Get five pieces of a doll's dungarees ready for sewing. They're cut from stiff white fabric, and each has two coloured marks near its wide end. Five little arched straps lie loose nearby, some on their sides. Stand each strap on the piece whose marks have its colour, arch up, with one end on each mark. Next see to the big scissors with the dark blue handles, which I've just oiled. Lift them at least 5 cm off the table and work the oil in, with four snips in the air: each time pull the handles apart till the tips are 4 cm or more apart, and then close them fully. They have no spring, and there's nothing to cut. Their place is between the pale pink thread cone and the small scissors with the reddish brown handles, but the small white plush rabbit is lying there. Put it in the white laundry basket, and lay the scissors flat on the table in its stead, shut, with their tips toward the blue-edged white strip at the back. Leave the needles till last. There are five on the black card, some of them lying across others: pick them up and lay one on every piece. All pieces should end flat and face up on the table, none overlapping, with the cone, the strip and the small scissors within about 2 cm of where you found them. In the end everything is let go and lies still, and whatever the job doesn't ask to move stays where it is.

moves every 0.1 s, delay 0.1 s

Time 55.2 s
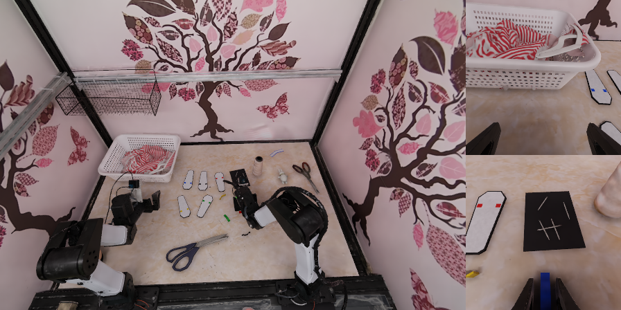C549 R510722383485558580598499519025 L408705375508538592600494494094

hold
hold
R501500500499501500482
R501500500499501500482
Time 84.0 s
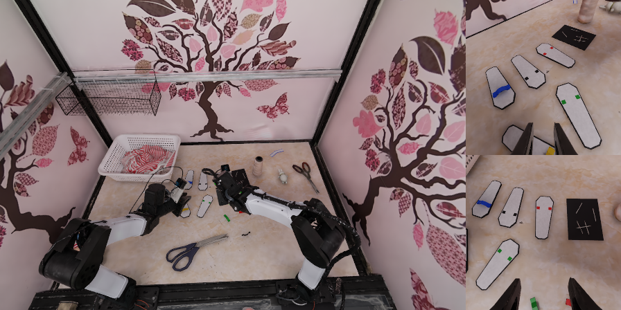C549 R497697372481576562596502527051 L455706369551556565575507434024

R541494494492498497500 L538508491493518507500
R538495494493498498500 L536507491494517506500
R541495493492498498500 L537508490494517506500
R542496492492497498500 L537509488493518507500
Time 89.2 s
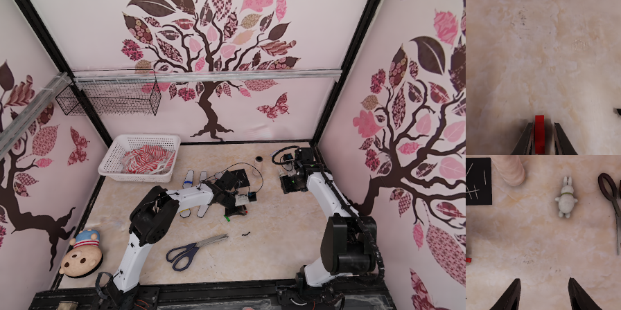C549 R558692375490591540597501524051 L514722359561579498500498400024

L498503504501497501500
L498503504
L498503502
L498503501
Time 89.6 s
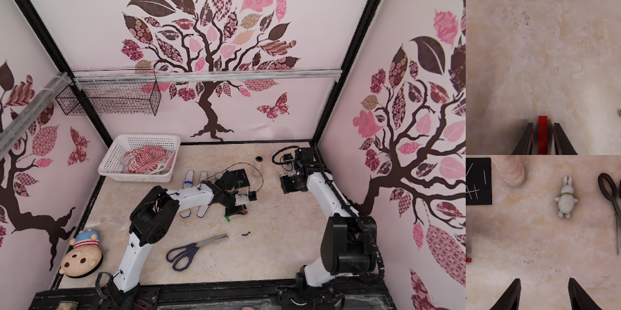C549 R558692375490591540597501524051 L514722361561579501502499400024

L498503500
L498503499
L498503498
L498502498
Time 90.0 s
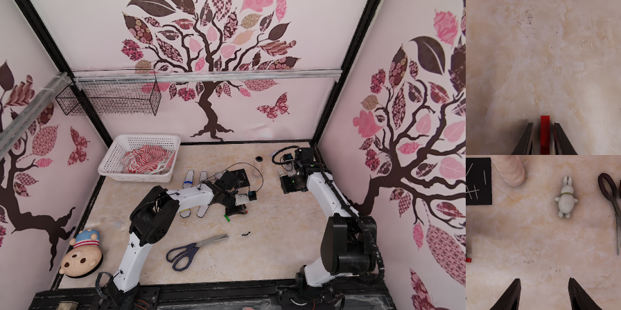C549 R558692375490591540597501524051 L514722361561579501503499400024

L499502499
hold
hold
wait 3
L500499499500500500483
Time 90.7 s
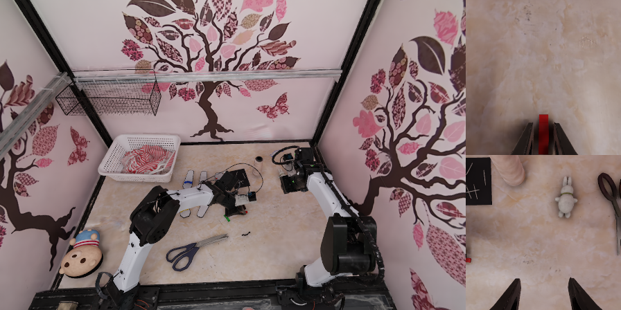C549 R558692375490591540597500524051 L514723360560580501503499400024

L500499500500500500483
L500499500500500500492
hold
hold
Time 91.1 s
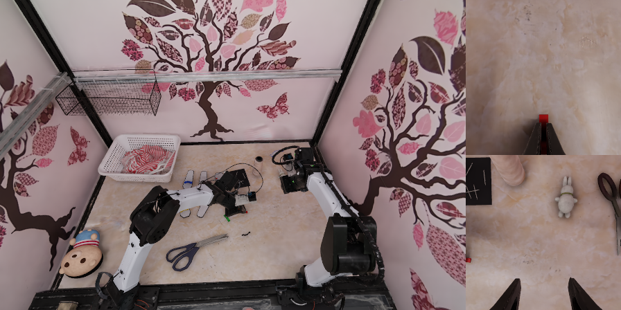C549 R558692375490591540597500524051 L514723360560580501503499400009

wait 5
L504482501502501497500
L509466503503501495500
L507452504503499495500
L504438507503498495500
L494434517503496495500
L485436526503496495500
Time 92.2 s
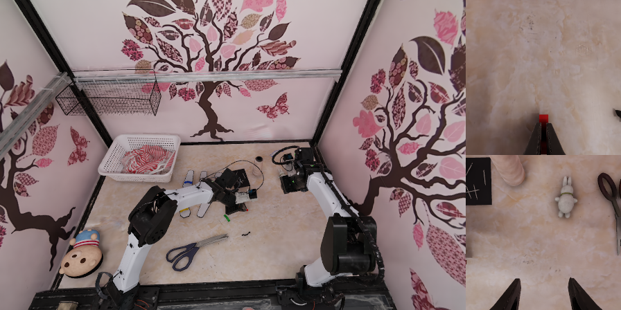C549 R558692375490591540597500524051 L515714362561579502503500400009

L476453533503495497500
L468470537501495498500
L473480528501497498500
L477485526501499498500
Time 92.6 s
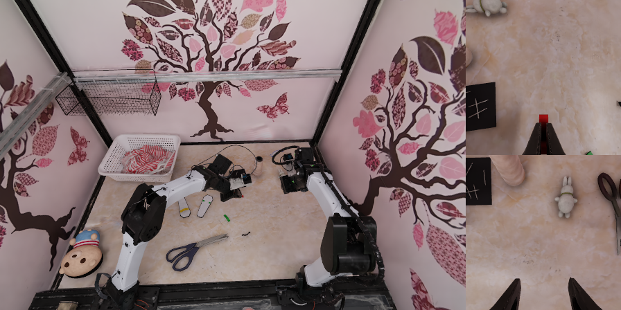C549 R558692375490591540597500524051 L506705374562578508512501401009

L479490527501500498500
L483493524
L479498528500500499500
L476501529499499499500
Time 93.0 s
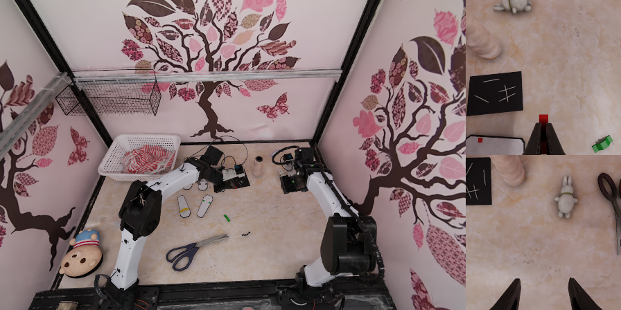C549 R558692375490591540597500524051 L500703382562578511514502401009

L481499524
L478501525499499499500
L476504526499499500500
L480504524
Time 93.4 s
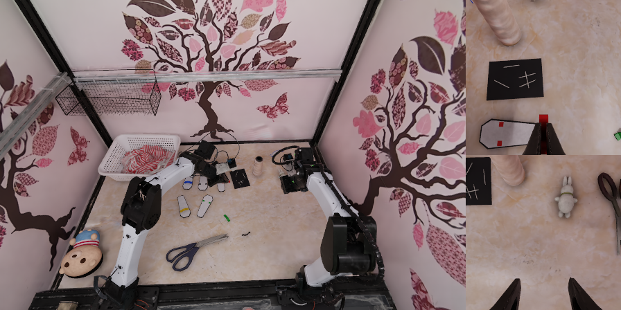C549 R558692375490591540597500524051 L493705391561578513518502402009

L477508525498500500500
L478509523
L480509522498502500500
L485506513498502500500
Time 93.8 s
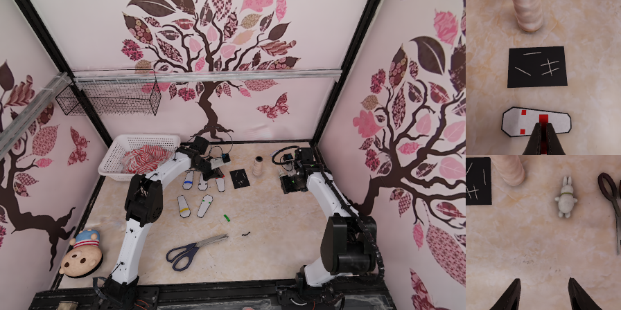C549 R558692375490591540597500524051 L486709401560579514520502402009

L491508508497503499500
L496509504497503499500
L499510505498503499500
L498510504
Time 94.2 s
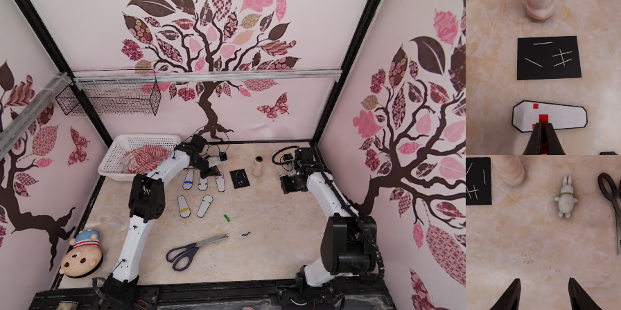C549 R558692375490591540597500524051 L484713404559580512519500402009

L497508504
L497505505
L497503506
L497504506
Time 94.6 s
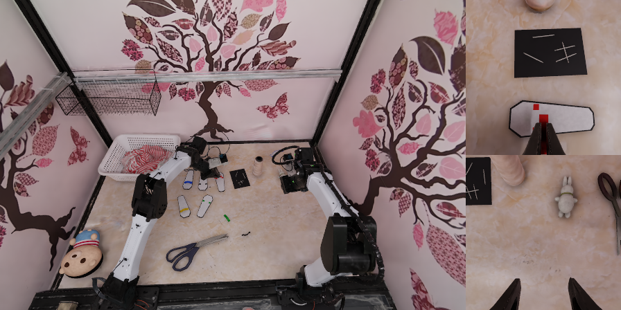C549 R558692375490591540597500524051 L483716404558581510519499402009

L498504506
L498502505
L499499504
L499496503
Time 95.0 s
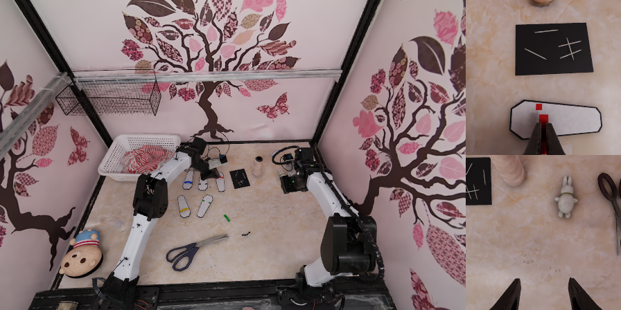C549 R558692375490591540597500524051 L483718405558581510519499402009

L499495503
L499495503
L499495503
L499496502
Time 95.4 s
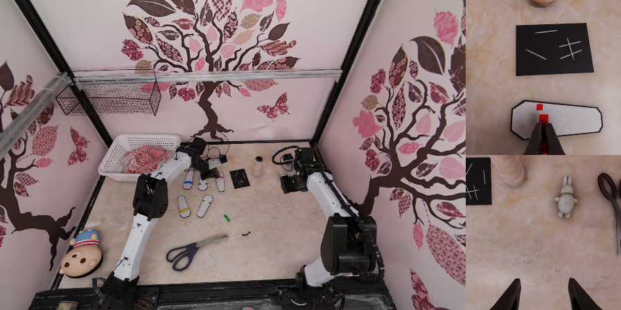C549 R558692375490591540597500524051 L483717406559580510518499402009

hold
hold
hold
hold
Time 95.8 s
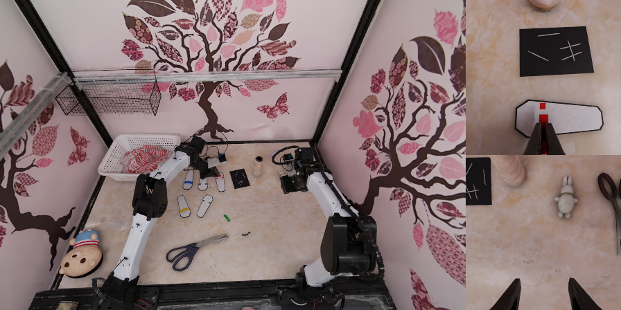C549 R558692375490591540597500524051 L482717406560579510518499402009

hold
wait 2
L503503501499499500500
L505507501
L507509501
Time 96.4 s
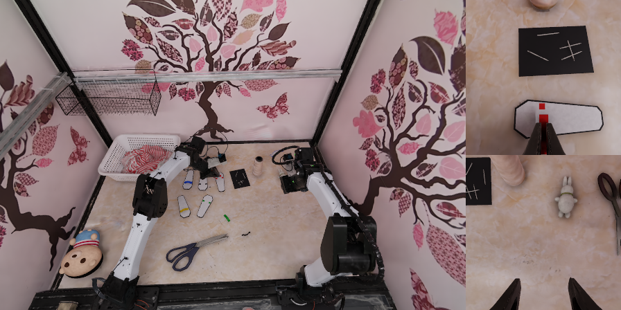C549 R558692375490591540597500524051 L483717406560579510518499402009

L507510499
L508508501
L508506502
L509506503
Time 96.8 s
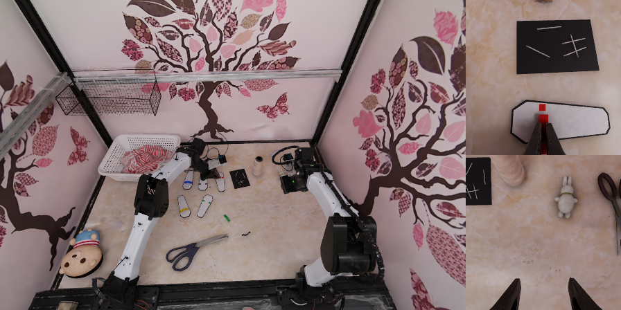C549 R558692375490591540597500524051 L483721406560580509518497402009

L509504502
L508502502
L506501502
L506501502
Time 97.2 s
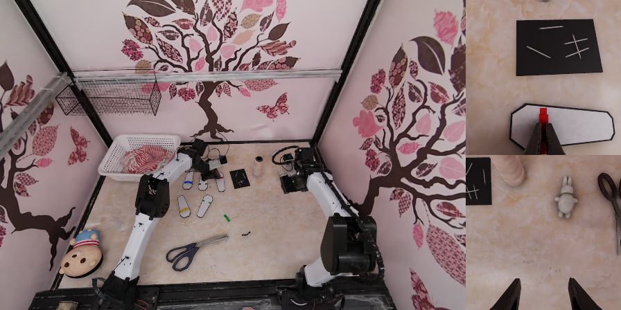C549 R558692375490591540597500524051 L483722406560580509518497402009

L505501501
L505501501
L504501501
L502501500
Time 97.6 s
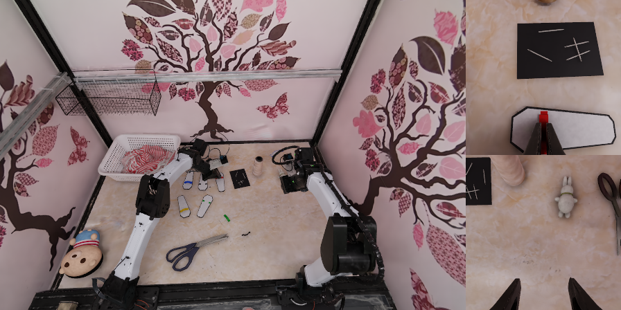C549 R558692375490591540597500524051 L485721407560579510519498402009

hold
L498502501
L498502500
L498502500
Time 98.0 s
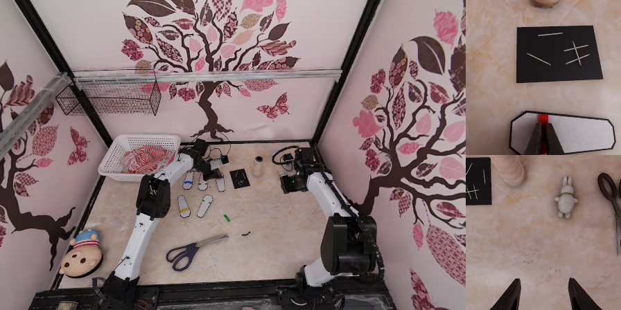C549 R558692375490591540597500524051 L485721407561579510519498402009

L498502500
L498502500
L499501499
L499501499
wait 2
L500501499500500501516
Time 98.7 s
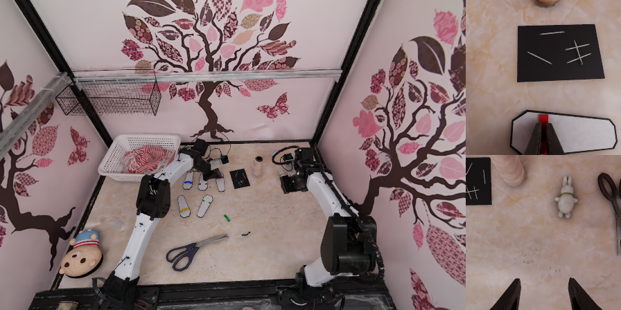C549 R558692375490591540597500524051 L485721407560579510519498402009

L500501499500500501516
L499501499500500501510
hold
hold
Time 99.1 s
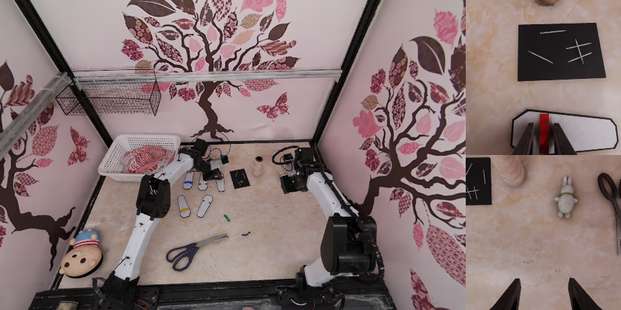C549 R558692375490591540597500524051 L485722407559580510519498402024

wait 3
L499485499502501499500
L498472499504501498500
L494462492505505500500
L491452484505510503500
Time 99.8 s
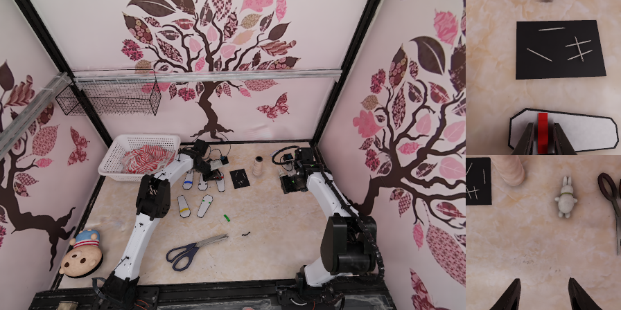C549 R558692375490591540597500524051 L484722405559580509519498402024

L492444477507517505500
L492442472508521507500
L496447466509524508500
L499454460509525509500
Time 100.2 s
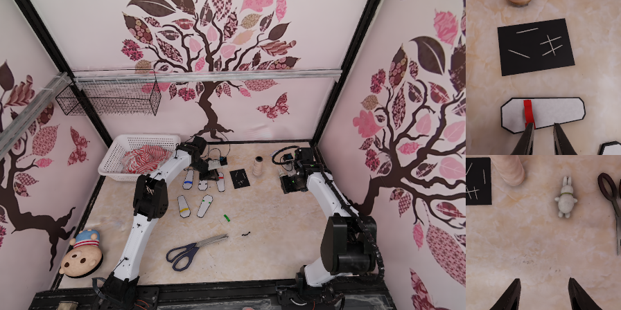C549 R558692375490591540597500524051 L481713399554584502503501400024

L505465455508527510500
L510474452508527510500
L511484453507527511500
L509488455506526511500
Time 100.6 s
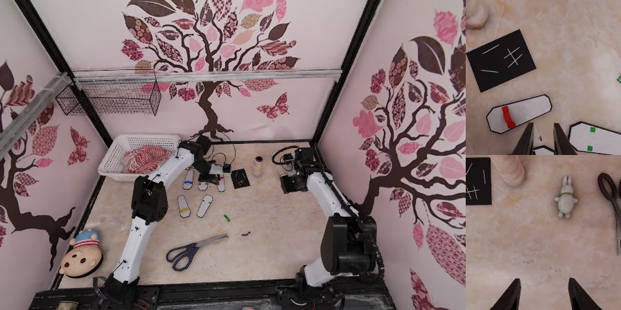C549 R558692375490591540597500524051 L485708386545589494477505403024

L509488459507525510500
L508487459508525510500
L508488459507525510500
L509489460507525510500
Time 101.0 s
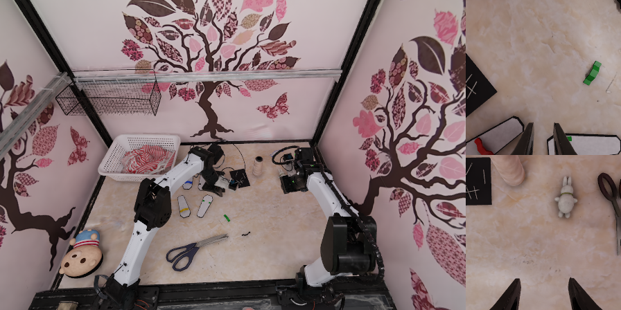C549 R558692375490591540597500524051 L490710372532594487452504412024

L504488473506518507500
L501491474504516507500
L500491477504515506500
L500490478504514506500
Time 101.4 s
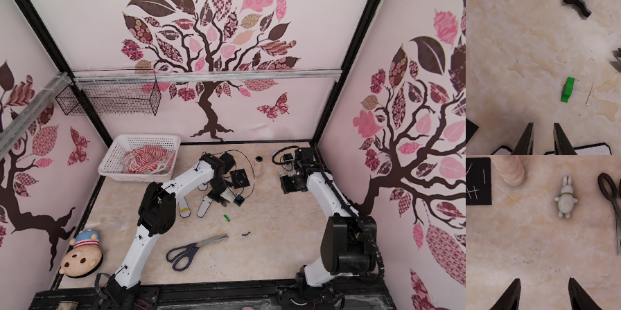C549 R558692375490591540597500524051 L493713363522596484436502423024

L499487483504511504500
L500488485503510503500
L499489488503509502500
L498491490503508502500
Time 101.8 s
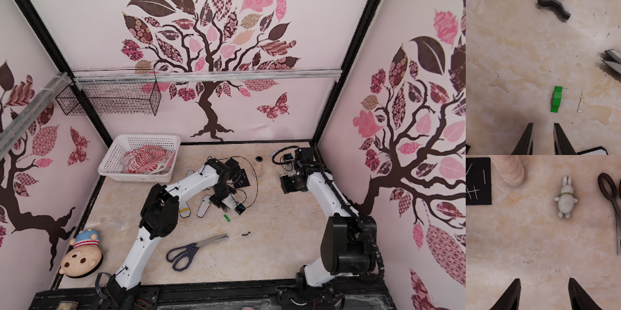C549 R558692375490591540597500524051 L494715358515597484428500430024

L498491491503507502500
L500490493503507501500
L502489494503507500500
L502490494503507500500
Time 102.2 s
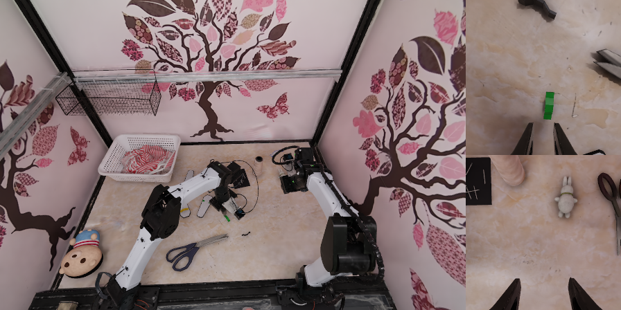C549 R558692375490591540597500524051 L494717356511598483424497434024

L501492494503506501500
L500491496502505501500
L500489497502503500500
L499488499
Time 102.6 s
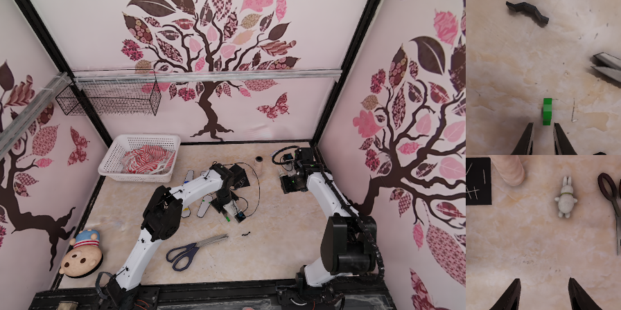C549 R558692375490591540597500524051 L494718355509598484422497438024

L499488499
L499488499
L499488499
L499488499
L499488499
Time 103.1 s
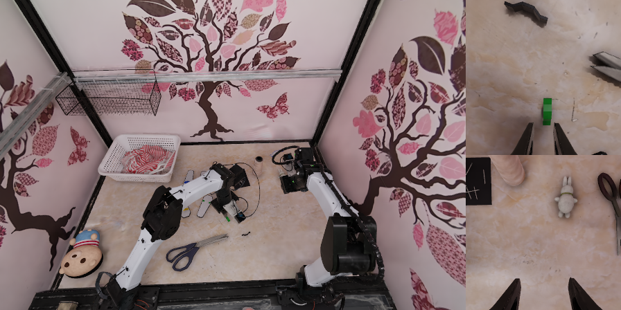C549 R558692375490591540597500524051 L494718355509598484421497438024

L500490499
L500494499
hold
hold
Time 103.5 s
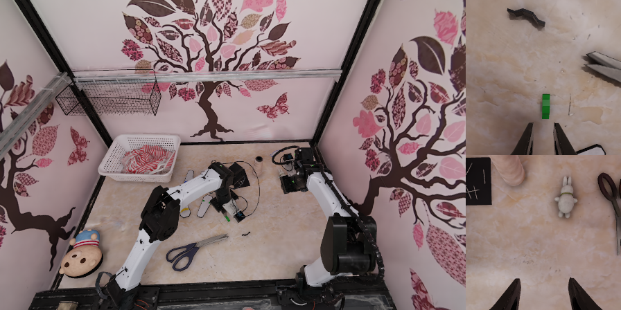C549 R558692375490591540597500524052 L494715354509598485421498439024

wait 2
L501507500
L501512499
L500516499
L500515499
